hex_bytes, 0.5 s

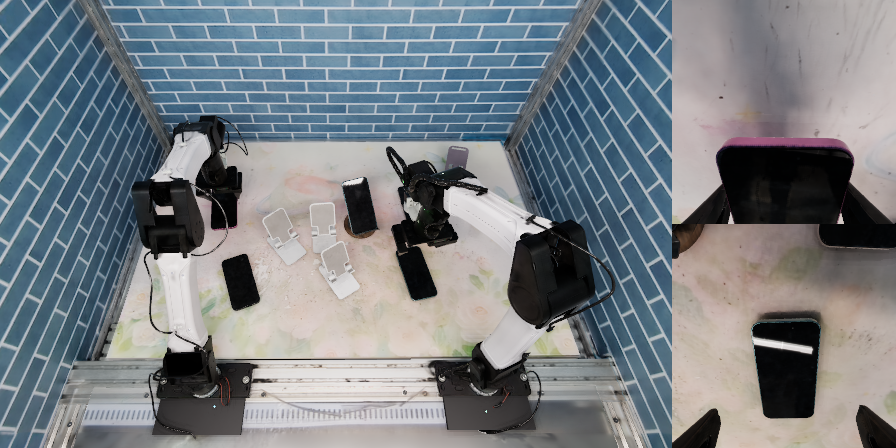R 207 760 425, 0 100 3, 98 0 21, 92. L -316 793 608, -5 100 7, 99 4 15, 71. Camera 854, 0 84 54, 100 0 0

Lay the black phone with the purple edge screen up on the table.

8008008008008008000008087FE8E58027EB8007F6
